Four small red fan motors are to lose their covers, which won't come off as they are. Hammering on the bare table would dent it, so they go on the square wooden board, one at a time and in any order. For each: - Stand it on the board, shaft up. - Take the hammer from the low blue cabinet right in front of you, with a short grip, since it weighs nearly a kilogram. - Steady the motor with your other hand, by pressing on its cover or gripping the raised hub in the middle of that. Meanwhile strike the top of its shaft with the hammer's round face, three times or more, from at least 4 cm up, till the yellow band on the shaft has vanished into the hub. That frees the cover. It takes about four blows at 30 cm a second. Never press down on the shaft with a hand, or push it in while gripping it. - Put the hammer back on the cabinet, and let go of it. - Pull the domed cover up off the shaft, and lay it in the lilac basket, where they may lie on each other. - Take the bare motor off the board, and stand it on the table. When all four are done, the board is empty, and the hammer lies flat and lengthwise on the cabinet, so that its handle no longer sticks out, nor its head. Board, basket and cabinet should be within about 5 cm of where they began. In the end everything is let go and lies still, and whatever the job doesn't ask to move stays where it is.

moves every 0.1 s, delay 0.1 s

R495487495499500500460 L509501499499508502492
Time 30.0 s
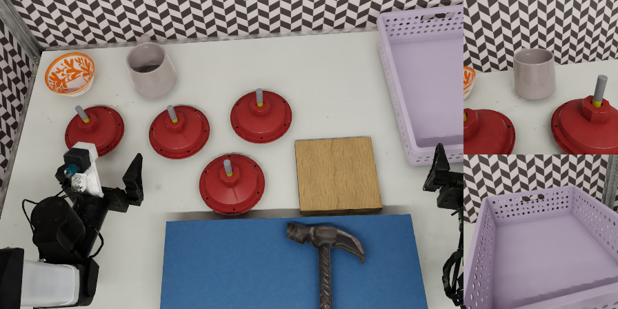C562 R587679342516512598599503484095 L434681347519513597598498481094

R490474490497500500460 L517501498497515504492
R484471483496499500478 L522501497496522507495
R481481479493500500500 L525497497497526508500
R481502478487501500500 L526496496497528508500
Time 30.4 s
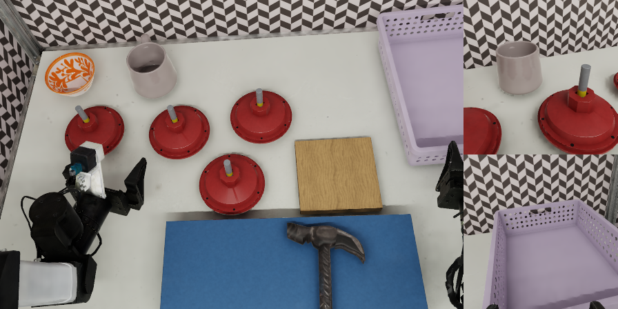C562 R583669338513508599599504487054 L437683347530518594595500470087

R481512477484502501500 L527500494495529508500
R482510476485503501500 L526502493494530508500
R483507475486503501500 L525502492495530508500
R484505475486504500500 L524502490495530508500
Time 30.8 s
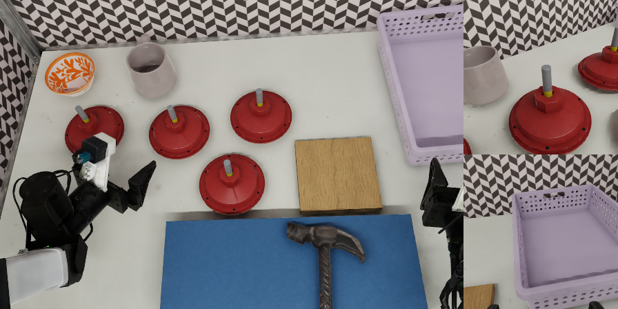C562 R574669330509519598599502490054 L444682347551525582584505446087

R485505474487504500500 L524502488494531507500
R485504473487504500500 L523503487494531507500
R487504472487505500500 L522505486493530507500
R487502472487505500500 L522509484491530506500
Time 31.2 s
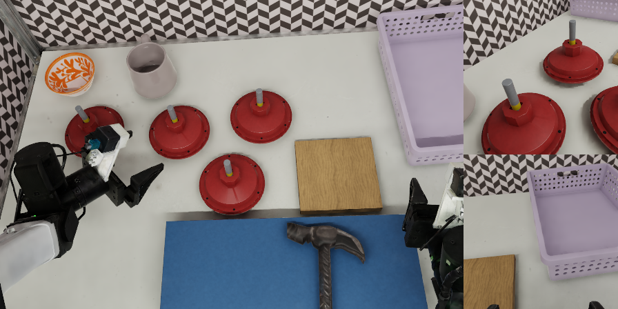C562 R565670322506530595600501493054 L449680348569532565566511426087

R488501472487506500500 L522511482490530506500
R489501472487506500500 L523509481490530506500
R490500472488506500500 L523508479490530505500
R491501472488506499500 L524507476490531505500
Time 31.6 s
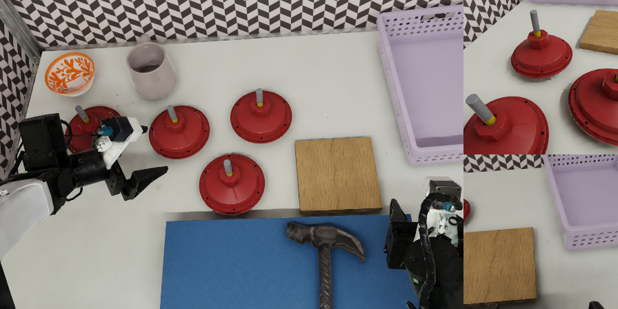C562 R556669314503542591600501496054 L454682349579543544544511411087

R491501471488506499500 L524506475489530504500
R490501471489506499500 L524504473489530504500
R491499472489507499500 L525502473489529503500
R492498472490507499500 L526501473489527503500
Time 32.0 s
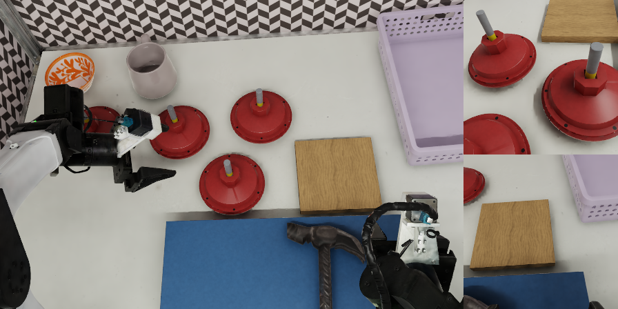C562 R548670305501554584600500498054 L460683348584551519516510402087

R492496473491507499500 L527501473488524504500
R492496473492506499500 L518501475489517503500
R491496474492505499500 L509500479491510501500
R491496474492505499500 L501499482492504500500
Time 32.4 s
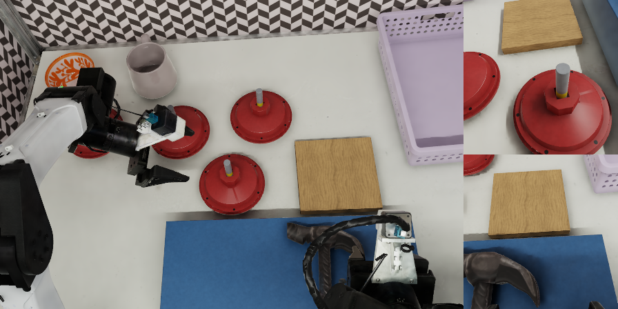C562 R541671296502564577600500498054 L469684345583555497493505400087

R489495474492504499500 L499498488493501499500
R488497473492504499500 L499498491494500499500
R487497472491503499500 L499498492494500499500
R495498481494504499500 L499498493495500499500
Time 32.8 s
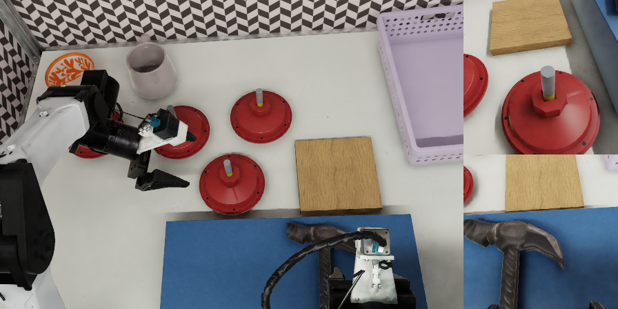C562 R533670288501570572600500498054 L469684343583556494490503401087

R497497483495504499500 L500498495496500499500
R498497484495503498500 L500498498
R494496483496502498500 L501498500
R498496488497502498500 L501498501
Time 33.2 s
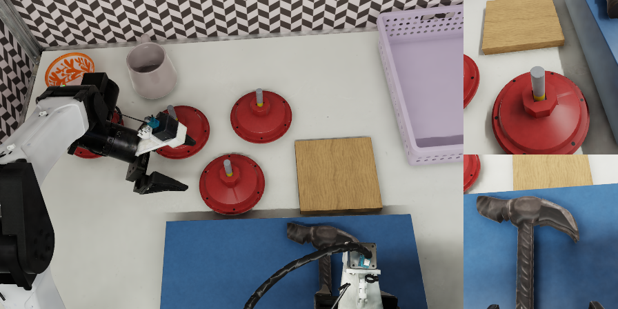C562 R529670282501574567600501497054 L469684341583556491490499401087

R500497490498502497500 L501499501
R501496492499502497500
R500496492499501497500
R500496492499501497500
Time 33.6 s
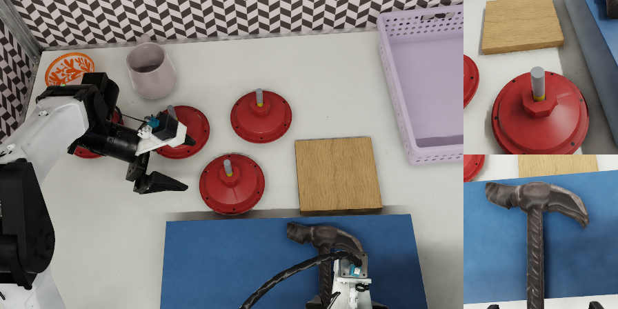C562 R526670279501576565600502496054 L469684341583556491490499401087

R501495493499501497500
R500495493499501497500
R500495493499500497500
R503496495500500497500
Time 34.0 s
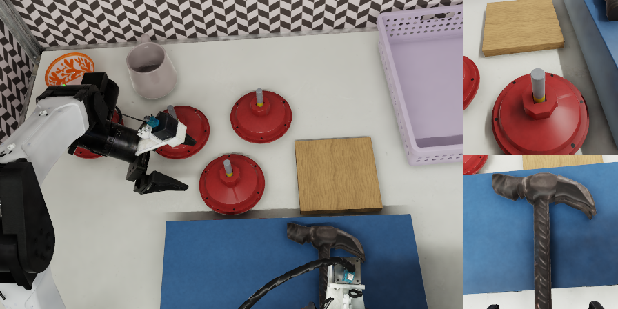C562 R524670277501577564600502496054 L469684341583555491490499401087

R505496497501500496500
R506496499501501496500
R506496499501501496500
R506495500501501496500
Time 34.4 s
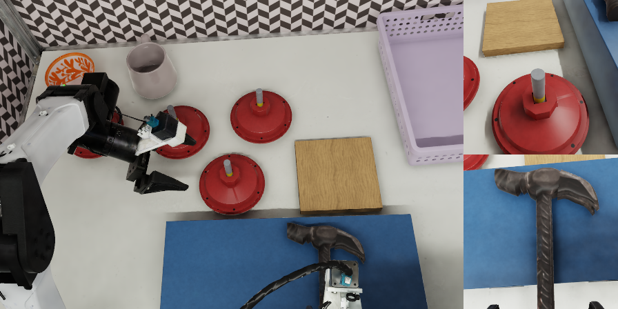C562 R523670276501577563600502496054 L469684341583555491490499401087

R506495500501500497500
R505496500501500497500
R504498500
R503498501
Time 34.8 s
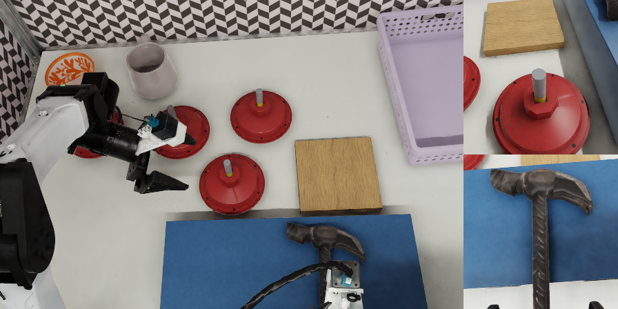C562 R524670275503577563600500496054 L469684341583555491490499401087

R501498501
hold
hold
hold
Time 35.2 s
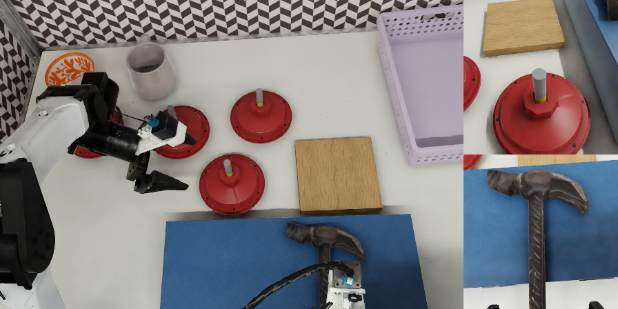C562 R525669275504577563600499495054 L469684341583555491490499401087

hold
L508507499
L516515498
L523521496
L527525494
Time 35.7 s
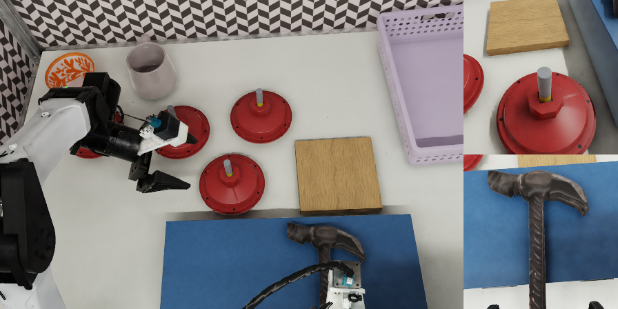C562 R525669275504577564600499496054 L470686342583555492491500400087

L527522497
L523519499
L519516500
L513511500
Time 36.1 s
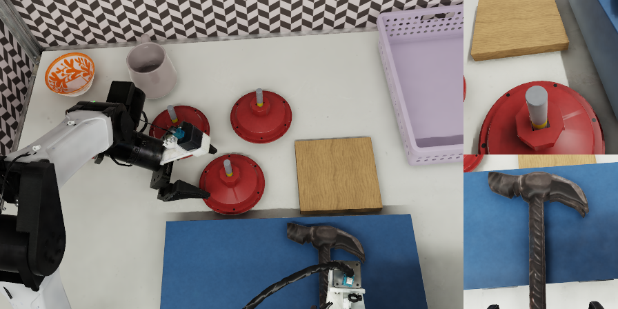C562 R525669276504577564600499496054 L478692340583555491489500401087

L511510499
L510509498
L511510496
L511510495
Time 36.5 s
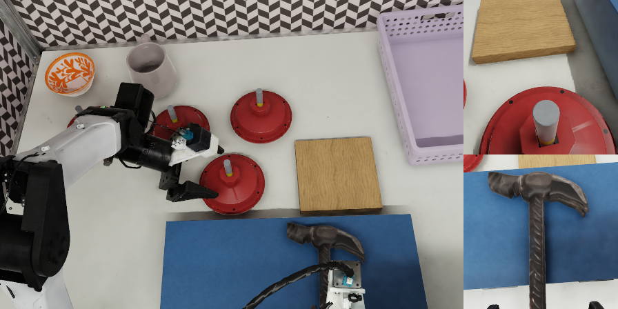C562 R525669276504577564600499496054 L481694341583555492490501400087

L510510495
L510510495
L509510496
L506509496
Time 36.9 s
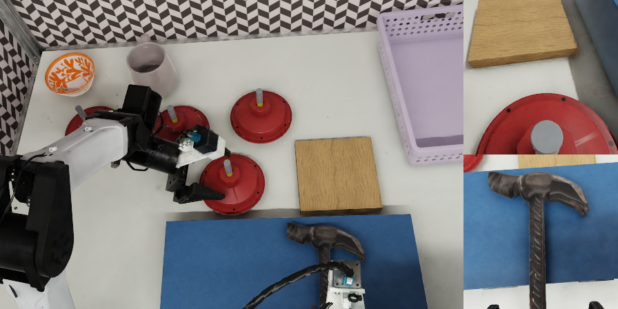C562 R525669276504577564600499496054 L484695341584554492490501400087

L504507496
L502506496
L502506495
L501506495
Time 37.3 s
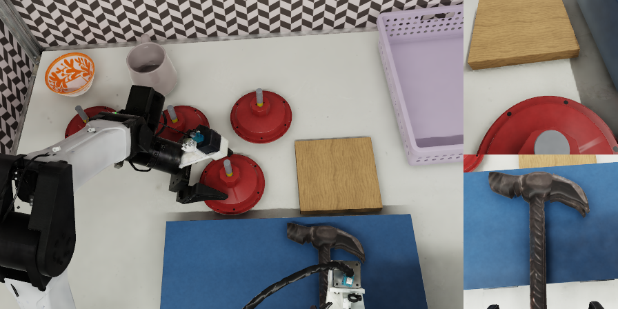C562 R525669276504577564600499496054 L485696341584554493491501400087

L501506495
L501504496
L501503498
L500502499
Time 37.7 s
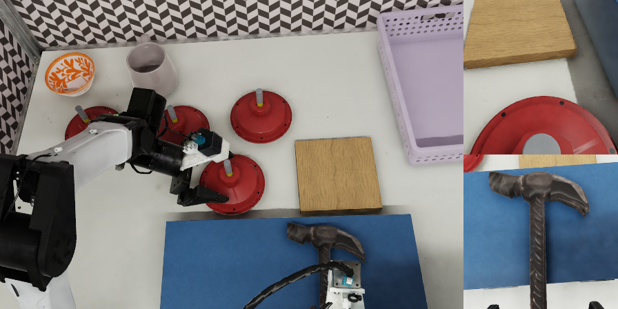C562 R525669276504577564600499496054 L485697340584554492491499400087

hold
hold
hold
hold
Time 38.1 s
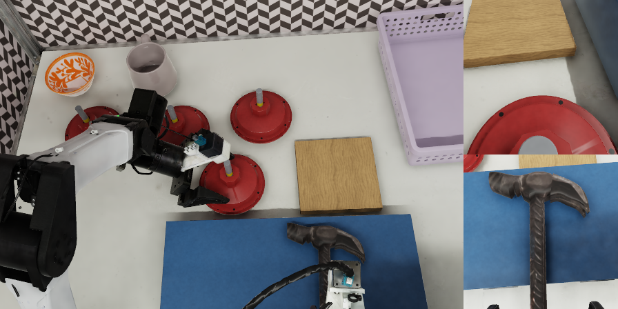C562 R525669276504577564600499496054 L485697340583555492491499400087

hold
hold
L500499500500500500460
L500499500500500500460
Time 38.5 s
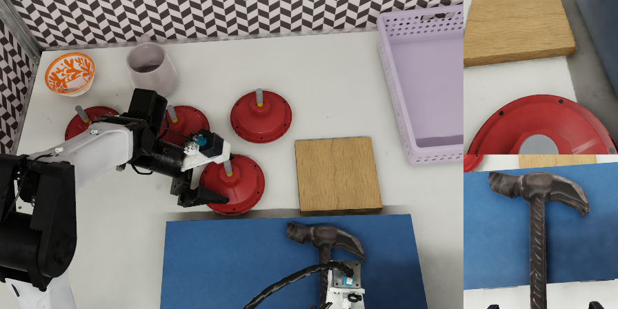C562 R525669276504577564600499496054 L485697340583555492491499400077

L500499500500500500460
L500499500500500500460
L500499498499500500463
L500499498499500500463
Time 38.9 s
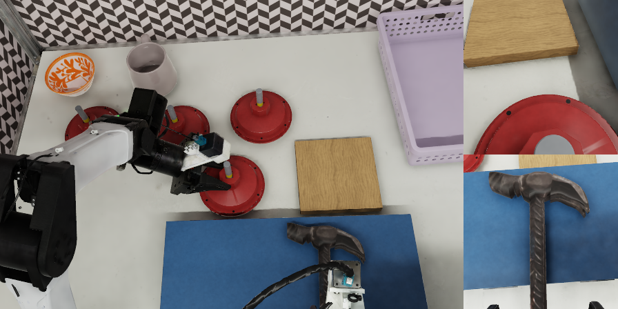C562 R525669276504577564600499496054 L485697340583555492491500400038

L500500498499500500464
L504485500501501495490
L507470502503502490490
L510461504504502488490
L510454505505502488490
L510447506505502488490
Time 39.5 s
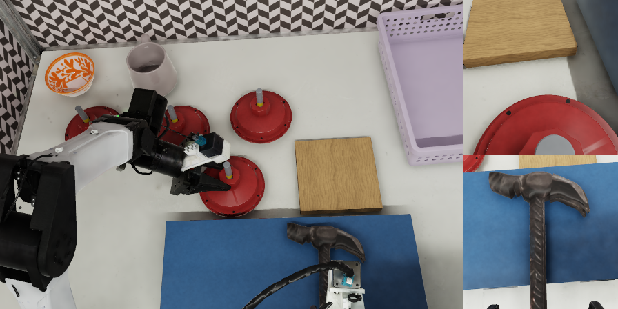C562 R525669276504577564600499496054 L485697340583555492491500400038

L515434507506502488490
L521421509508501487490
L521424511511501487490
L518433510512502487490
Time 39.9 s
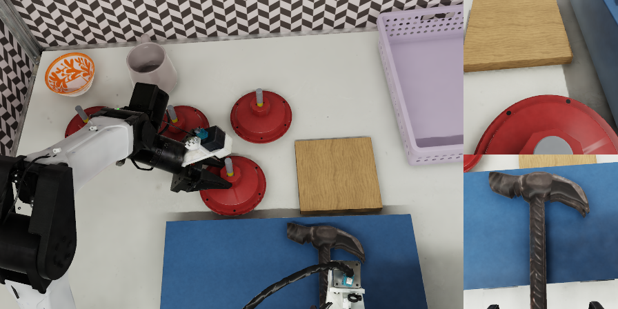C562 R525669276504577564600499496054 L487692340583555490491495400038

L522441510511501487490
L529445509510501488490
L538444510511501487490
L544441512513501487490
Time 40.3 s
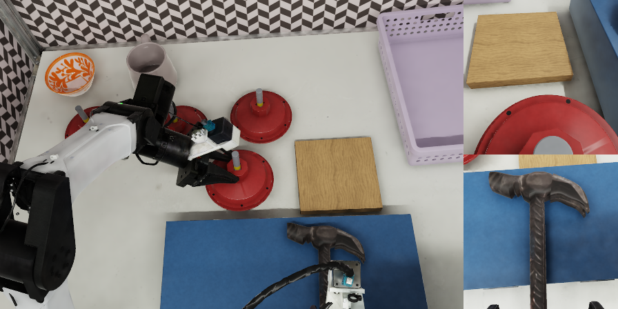C562 R525669276504577564600499496054 L491688339583556490492494401038

L545439516515500486490
L544439520516499485490
L533440521517499485490
L534440522517499485490
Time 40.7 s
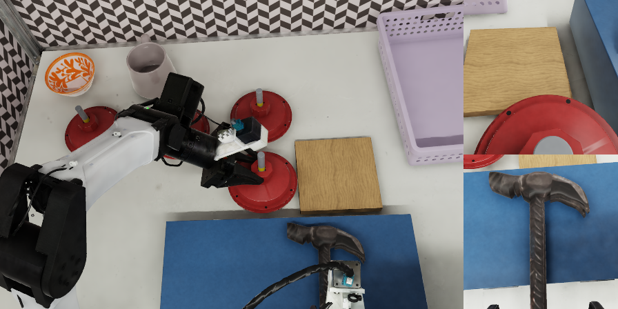C562 R525669276504577564600499496054 L501687338582556490493492401038

L538440521517499485490
L544440522518499485490
L538441520518501484490
L539442520517501484490
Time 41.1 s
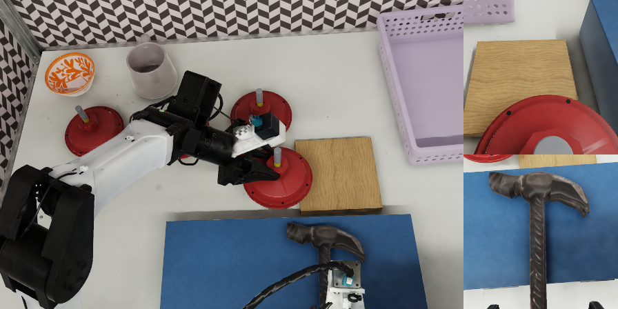C562 R525669276504577564600499496054 L509686339582557494496494400038

L540444521516500484490
L545446523516499485490
L549447524517499484490
L552447521516500484490
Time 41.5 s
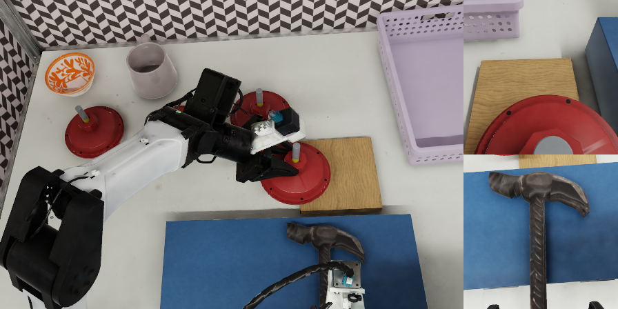C562 R525669276504577564600499496054 L517684340582557496499495400038

L552447521516499483490
L551446523517499483490
L540444524517499483490
L540446524517499482490
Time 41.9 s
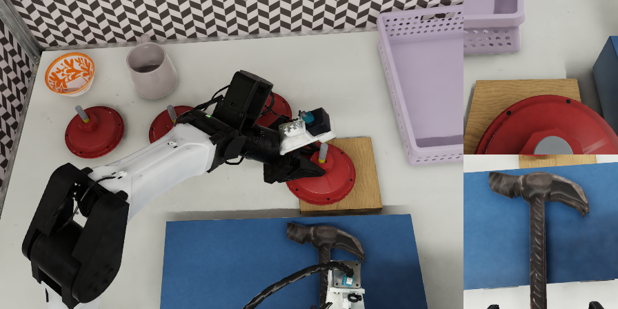C562 R525669276504577564600499496054 L527685340582557497500495400038

L542447524517499482490
L541452524518500481490
L539455523518501481490
R500510507 L532454521518501481490
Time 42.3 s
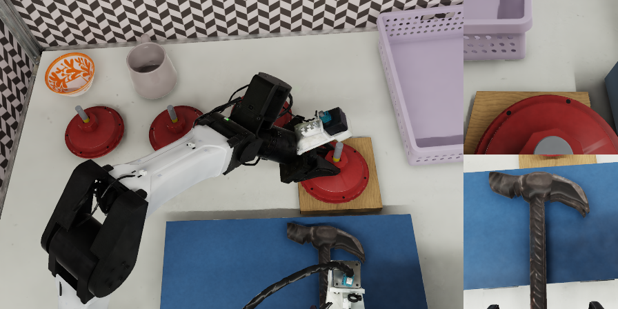C562 R525669276504577564600499496054 L534688341582558500503495400038

R499519514 L526452522518501481490
R500528520 L523448523519502481490
R500531523 L522448522519502481490
R497530523 L518458518516502484490
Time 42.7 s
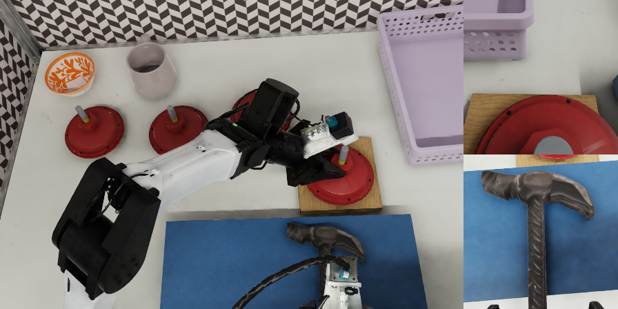C562 R525675279505577564600498495054 L536691342582558501504495400038

R495529522500497502500 L515469516513501488490
R494520515500497502500 L514468515512501488490
R494519514500497502500 L512472514511501489490
R494518514500497502500 L511478512509501491490
